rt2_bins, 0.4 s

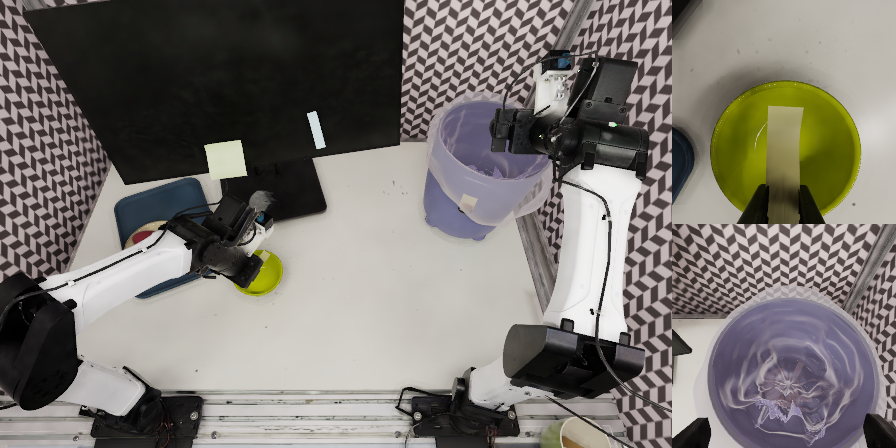R 399 -370 384, 80 0 -60, 0 -100 1, 92. L 275 129 87, 27 -18 -95, -55 -84 0, 17. Camera -114 -46 861, 55 -1 -84, 0 -100 1

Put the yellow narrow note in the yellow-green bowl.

0 128 128 128 128 128 128 1 127 129 98 128 128 128 227
